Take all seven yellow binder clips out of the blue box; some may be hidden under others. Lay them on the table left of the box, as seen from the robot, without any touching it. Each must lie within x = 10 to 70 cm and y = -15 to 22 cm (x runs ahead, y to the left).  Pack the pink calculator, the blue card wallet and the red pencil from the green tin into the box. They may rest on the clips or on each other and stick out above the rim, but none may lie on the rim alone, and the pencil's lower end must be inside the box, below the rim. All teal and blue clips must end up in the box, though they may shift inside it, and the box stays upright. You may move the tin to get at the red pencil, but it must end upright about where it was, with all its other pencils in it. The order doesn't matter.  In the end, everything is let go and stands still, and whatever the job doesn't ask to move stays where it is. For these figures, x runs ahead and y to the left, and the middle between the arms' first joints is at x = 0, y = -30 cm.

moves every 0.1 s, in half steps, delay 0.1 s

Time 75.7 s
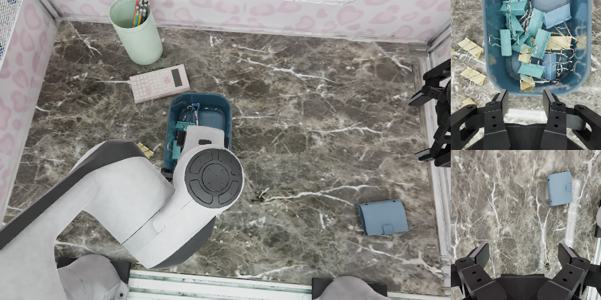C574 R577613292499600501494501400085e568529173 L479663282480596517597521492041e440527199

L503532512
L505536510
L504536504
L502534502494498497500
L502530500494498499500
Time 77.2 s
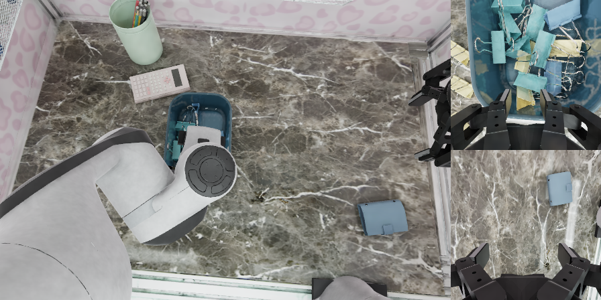C574 R577613292499600501494501400085e568529173 L478674285481597517598521492037e447526216

L498502496
L498502496
L498502496
L498502496
L498500496
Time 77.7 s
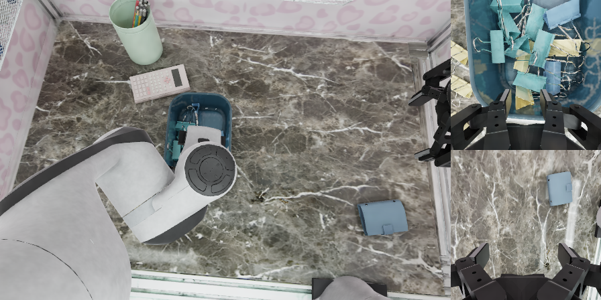C574 R577613292499600501494501400085e568529173 L478675285481597516598520492037e447526217

L498500498
hold
hold
hold
L500498502500500500463
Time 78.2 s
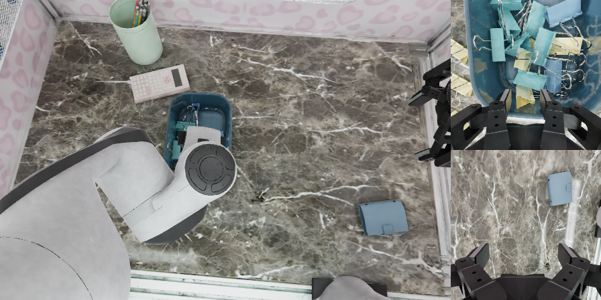C574 R577613292499600501494501400085e568529173 L478675285481597515598521493037e447526217

L500500502502500500463
L500500500502500500464
L498500500500500500478
L498500500500500500478
L498500500500500500478
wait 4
L502482498
L506466495
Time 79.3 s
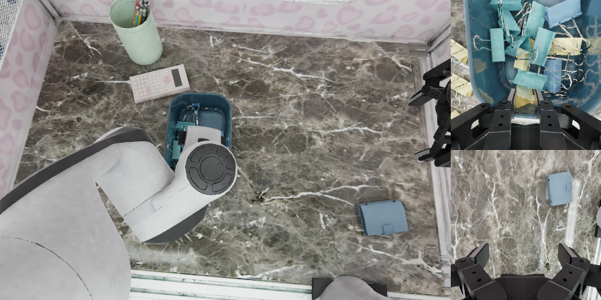C574 R577613292499600501494501400085e568529173 L478675285481597515598521493023e446525217

L509450493
L513444491
L510430503
L506416518506506501490
L501396536508506501490
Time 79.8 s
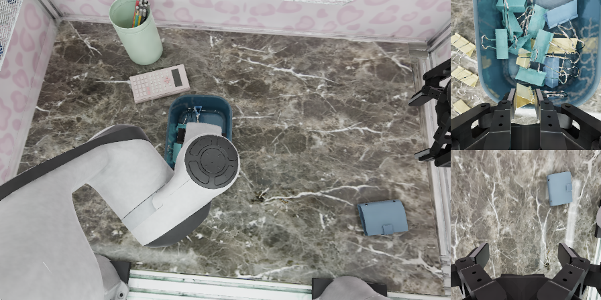C574 R577613292499600501494501400085e568529173 L479668283481598511598520494023e440524211

L500380548510506501490
L500382548510506499490
L502388544508506499490
L504420526508506497490
L505450512506504497490
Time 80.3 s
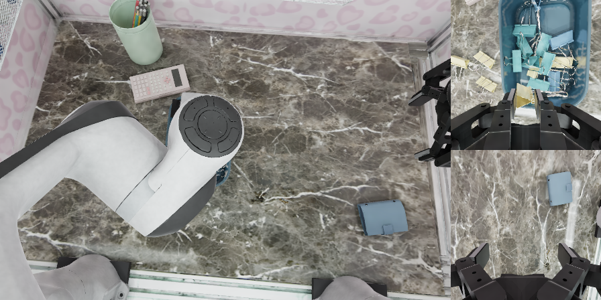C574 R577613292499600501494501400085e568529173 L478651290479597513597522494023e437526199

L508472499504504496490
L508484495502504496490
L508484497502504496490
L508484497502506496490
L506484499504504498490
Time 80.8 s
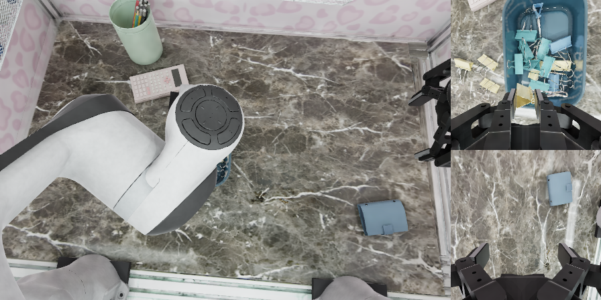C574 R577613292499600501494501400085e568529173 L478648291480597514598521494023e436526196

L502486500
L498492500
L496498500
L496502498
L496506498
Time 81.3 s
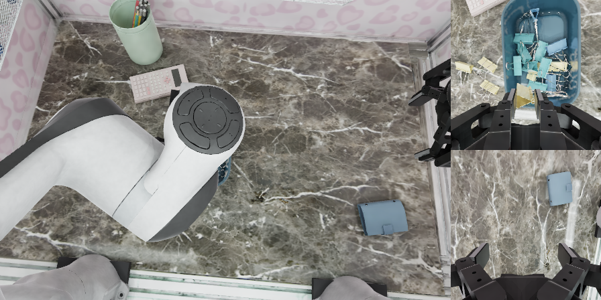C574 R577613292499600501494501400085e568529173 L479645291481597516598520493023e436528193

L496508498
L498506498
L500506500
L502504500
L504502502
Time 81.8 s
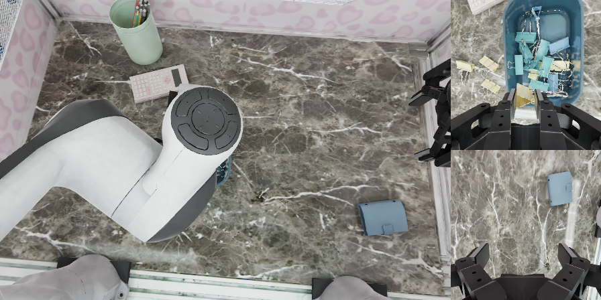C574 R577613292499600501494501400085e568529173 L478646291480597516598521493023e436528192

L504502502
L504502502
L477506512494510503490
L448510523488518505490
L432512528486520505490
L415514536485522507490
L409516538483526508490
L407518541481528510490
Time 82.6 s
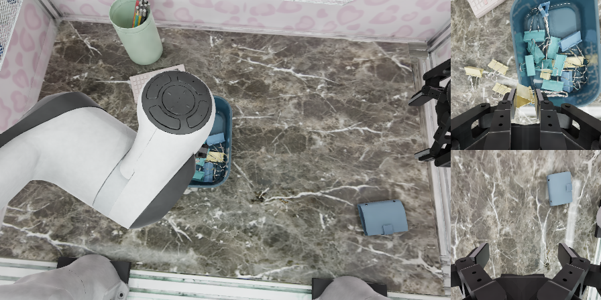C574 R577613292499600501494501400085e568529173 L469647294480597512596522481023e436527194

L429518533485522507490
L431520532483522508490
L429522535483524508490
L417522540481528510490
L433522534483522508490
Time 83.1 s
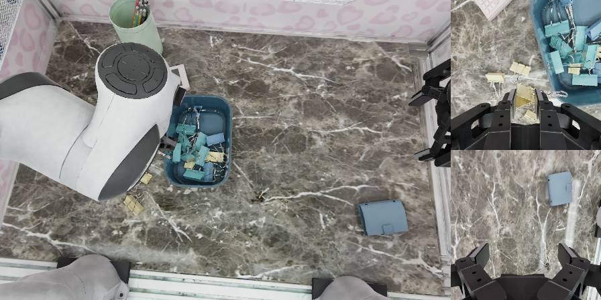C574 R577613292499600501494501400085e568529173 L454648299476597507590525464023e435525199

L429522535483522508490
L427522539483524508490
L418520544481526508490
L435518540484520505490
L434518542482522504490
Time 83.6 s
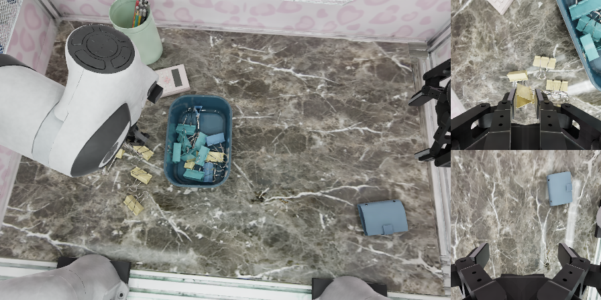C574 R577613292499600501494501400085e568529173 L439651303471596502582526449023e435523207

L430518547482524506490
L420518549481528508490
L434518544482520506490
L432522546482522504490
L428524549480524506490
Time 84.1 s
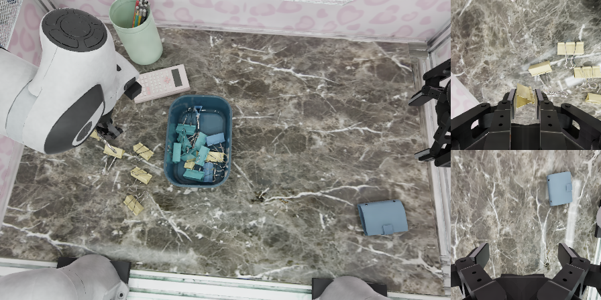C574 R577613292499600501494501400085e568529173 L426652308467594497572524435023e433522216

L416526552478528506490
L436522544484520503490
L443540539484516503490
L451552537488514503490
L455560536488514503490
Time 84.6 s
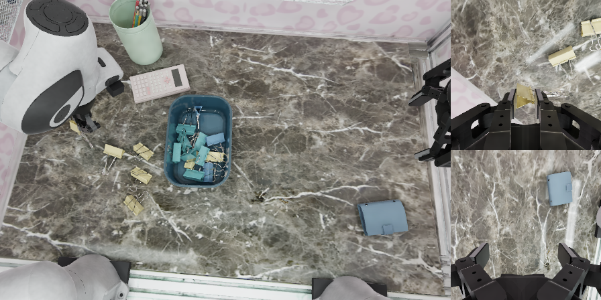C574 R577613292499600501494501400085e568529173 L414656313462592494561520424023e428521227

L461560534490510501490
L471558531494504501490
L480552528
L488546525
L490538523
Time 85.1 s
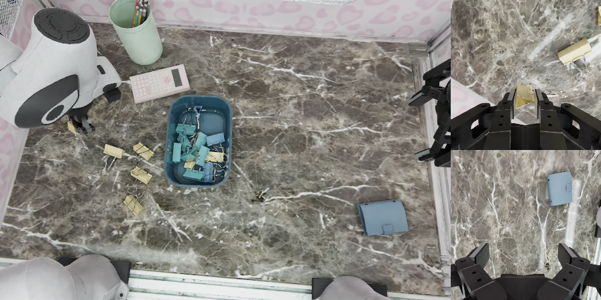C574 R577613292499600501494501400085e568529173 L409664315461592492555516418023e422522238

L490534523
L488532521
L486532521
L486532521
L488528521
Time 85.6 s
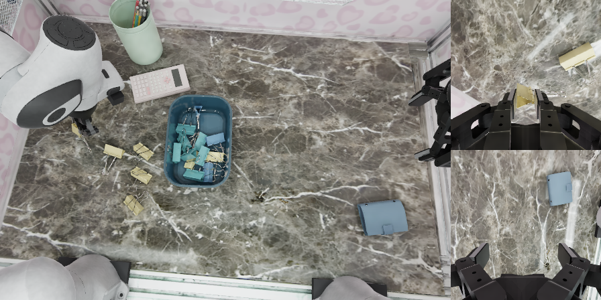C574 R577613292499600501494501400085e568529173 L409668315461592491555516418023e419523243

L490522521
L490518521
L488514519
L488514519
L488514519
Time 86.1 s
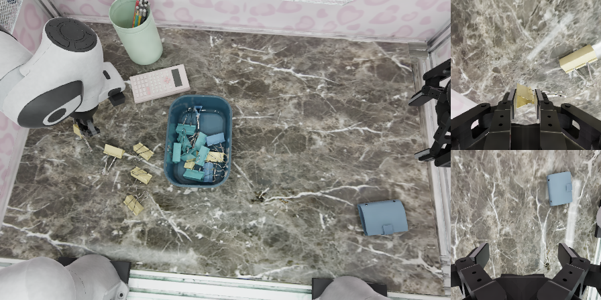C574 R577613292499600501494501400085e568529173 L409669315461592491555516418023e418524245

L489514517
L495512512
L499508506
hold
hold
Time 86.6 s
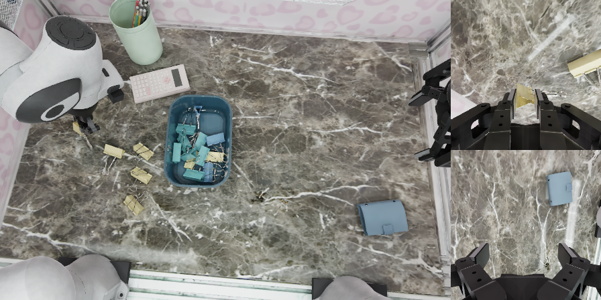C574 R577613292499600501494501400085e568529173 L407672318461592491557516420023e415525248

L500492498
L500492498
L500492498
L500492498
L500492498
L500492498
L500492498
L500492498
L500494496
L500496496
L499498494
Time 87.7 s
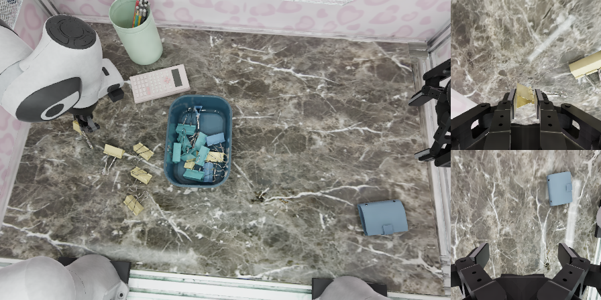C574 R577613292499600501494501400085e568529173 L407671318461592492557517420023e415525248

L499500492
L499502492
L499502492
L500500496
hold
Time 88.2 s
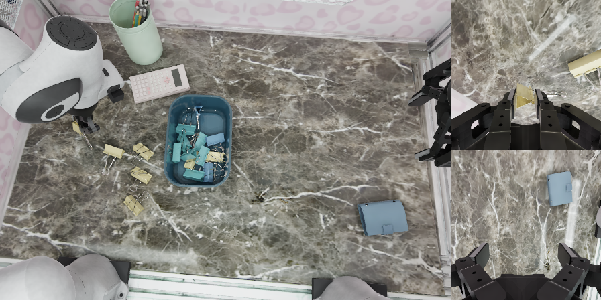C574 R577613292499600501494501400085e568529173 L407671318461592492557517419023e416525248

hold
hold
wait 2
L500500500498500500514
L500500500498500500514
L500500500498500500514
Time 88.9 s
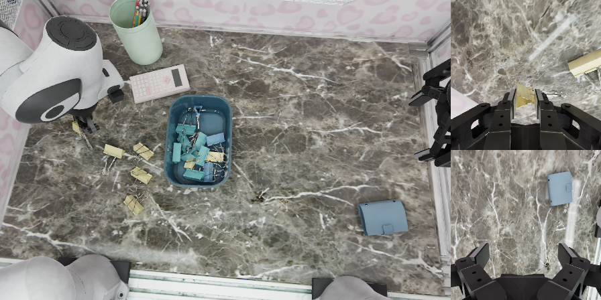C574 R577613292499600501494501400085e568529173 L407671318461592492557517419026e416525248

L500500500500500500507
hold
hold
hold
hold
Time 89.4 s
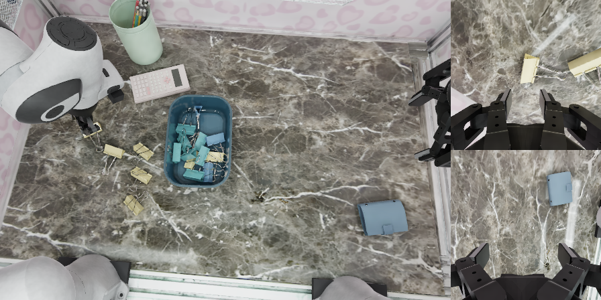C574 R577613292499600501494501400085e568529173 L407671318460591492557517419036e416525247

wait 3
L512464501
L522428502
L546416496500510498524
L561416490500520498524
L565434482500524498523
L571466467500526496511
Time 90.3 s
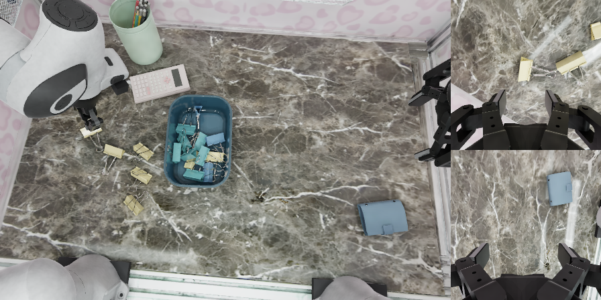C574 R577613292499600501494501400085e568529173 L415661318463592493554515417055e423523238

L575490461497528492500
L579506461497530490500
L560510472499524490500
L562510476499524490500
L568510476499526490500
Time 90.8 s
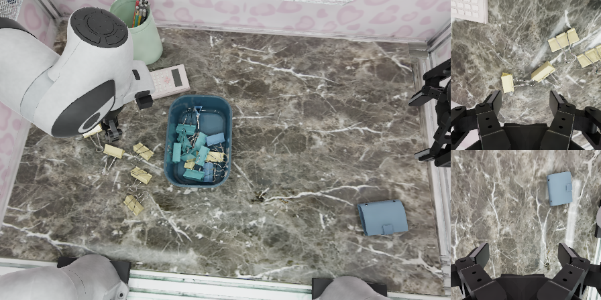C574 R577613292499600501494501400085e568529173 L429658312465594497539512409060e429522228

L582510474499528488500
L566508478501524490500
L568506478501524490500
L570506478501526490500
L580508475501530488500
